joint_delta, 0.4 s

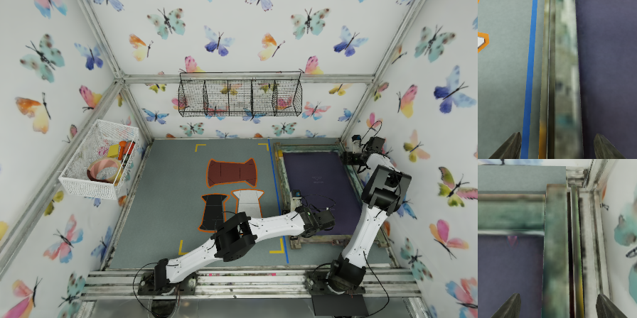R joints -27 139 110 -23 -18 -22, 560 -534 51, 67 1 -74, 1 -100 0, 67. L joints -74 148 130 -60 -39 -70, 252 -181 52, 66 2 -75, 1 -100 -2, 65. Camera -112 48 870, 63 0 -78, -1 -100 0

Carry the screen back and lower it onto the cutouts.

R497521480538497498499 L499510470545500502502
